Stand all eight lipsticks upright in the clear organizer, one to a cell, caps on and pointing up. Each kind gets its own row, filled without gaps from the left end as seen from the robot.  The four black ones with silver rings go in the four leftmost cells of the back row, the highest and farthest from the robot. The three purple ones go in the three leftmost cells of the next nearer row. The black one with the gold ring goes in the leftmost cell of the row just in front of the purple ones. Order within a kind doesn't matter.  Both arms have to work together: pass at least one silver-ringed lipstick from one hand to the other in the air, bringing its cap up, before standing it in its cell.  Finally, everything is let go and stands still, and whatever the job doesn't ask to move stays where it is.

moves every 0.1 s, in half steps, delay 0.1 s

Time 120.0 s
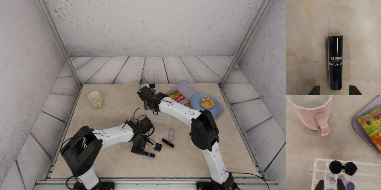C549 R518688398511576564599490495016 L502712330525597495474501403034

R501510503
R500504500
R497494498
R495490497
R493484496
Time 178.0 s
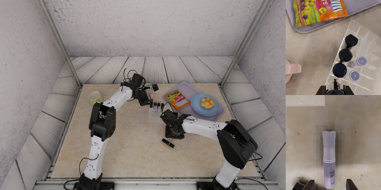C549 R546711355504597525599500485038 L515692403564575517529497404020

L498492499
L498492499
L499492502
L499494502
L504494501503500499490
L511494498
L515494496504502501490
L511494498
L509494497
L506494499
L503500502
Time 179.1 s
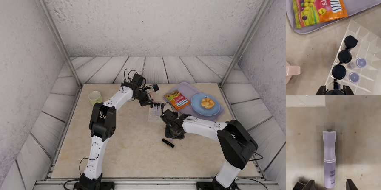C549 R546711355503597525599500485038 L516692402564575517529498404020

L501502503
L499508504502500501490
L497512505
L494516508499498502490
L494522508
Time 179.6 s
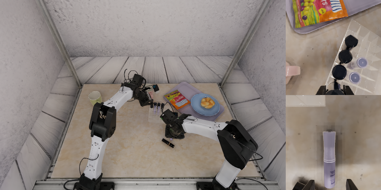C549 R546711355503597525599500485038 L516692403564575517529498404020

L497520505
L497520505
L497520505
L495520504
L495520504
L495520504
L496520502
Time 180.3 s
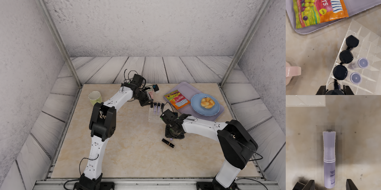C549 R546711355503597525599500485038 L516692403564575518529498404020

L495520504
L496518502
L496516502
L496514502
L496514502
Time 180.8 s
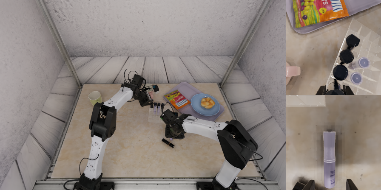C549 R546711355503597525599500485038 L516693403564575518529498404020

L496514502
L496512502
L496510502
L496504502
hold
hold
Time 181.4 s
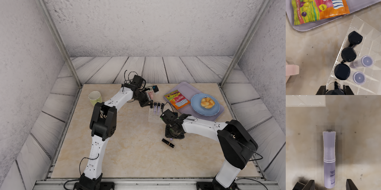C549 R546711355503597525599500485038 L516695403563575517529497404020

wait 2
R504516505 L501506503
R509532508498502499500 L501512506503500499490
R506542509 L502522504
R501546513 L502530501
R494550506497498498500 L509528494502502501504
R491550499497496498500 L515522488502504501500
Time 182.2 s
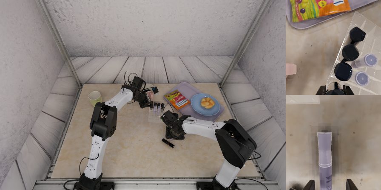C549 R547715355504597524599500484038 L515698403563575517529497404020

R492544494495496497485 L509514494502504501514
R497542491493498496485 L497508501500500500511
R496532492493498496469 L497492501503500499507
R497528493495498497476 L500480500506502499500
R498520496496498499485 L503458499509502497500
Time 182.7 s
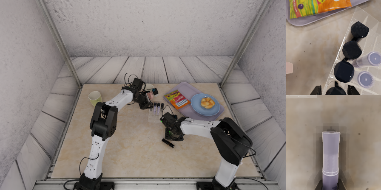C549 R547719355505597524599499484015 L515701403563576517529497404031

R496514499497498501485 L503434499513502494500
R492498504501498503485 L503408499519502493500
R489482509506498506490 L501384498524502489500
R489458509512498511490 L499372490512490486500
R488436511518498517490 L499376483497480483500
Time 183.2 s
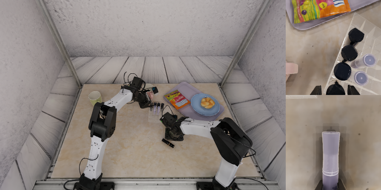C549 R546718355504597525599500484015 L515695403564574520529500404031

R489426509523486520490 L497394469483472482512
R490428508526472519490 L494410455473468480512
R489436509527460518490 L493420442469466477516
R484438513528454519490 L491426434468464476509
R478436522529452522490 L494434429468464476506
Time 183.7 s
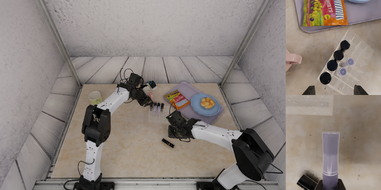C549 R547705355491592538599512495015 L513683397565572523546487412048

R473434526531450523490 L497438433469464475500
R467432531532448524490 L501444433470464473500
R463432533535446523490 L505448434473464472500
R462434539535444523490 L510450437476468472500
R460434543537444524490 L513450441477470473500
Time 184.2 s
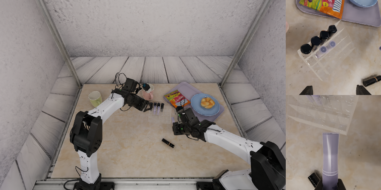C549 R547694359471582548595521522015 L509681384566571523563464431051

R455438549537442524490 L518446454482472476500
R451438552538442525490 L525446462484476477500
R448444557541440525490 L530446469487480479500
R446450563541440525490 L528448476491480482500
R445454569543440526490 L524454489496486485500
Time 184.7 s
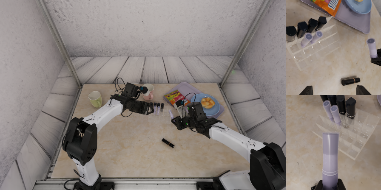C549 R544687367449570550583526549015 L511678376569569523569448449051

R442448572546440528490 L521458502502490489500
R441444574548440529490 L517460511506494492500
R441444571549440530490 L518462517509496494500
R451448549541452525490 L517462514509498494500
R456452541538456523490 L519466515508500496500
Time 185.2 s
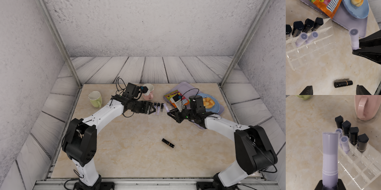C549 R539686379428555543563525573015 L513676376570567524569444454051

R460454536536458522490 L519474515507500497500
R462458542534460520490 L519476515507500497500
R472470532528468516490 L516480508
R474470521523472515490 L514478504
R475470519522474514490 L512476503505500496500
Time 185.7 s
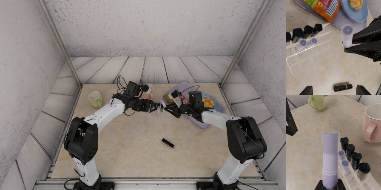C549 R535683385418543537548519586015 L515675378570567525569445454051

R476470522520476513490 L512476503505500496500
R477474523518478512490 L512476503505500496500
R480476520518478512490 L512478503505500496500
R481478521517480511490 L511476505507502497500
R483480518515482510490 L509480504507502497500
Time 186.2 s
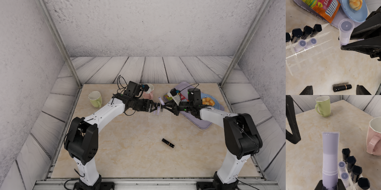C549 R532680388413538532540516590015 L515675378570566525569444454051

R487484513513484509490 L508482503
R490486508512486508490 L506486502
R491488506510488507490 L506486502
R492490509510490507490 L506486502
R492490509509490508490 L506486502
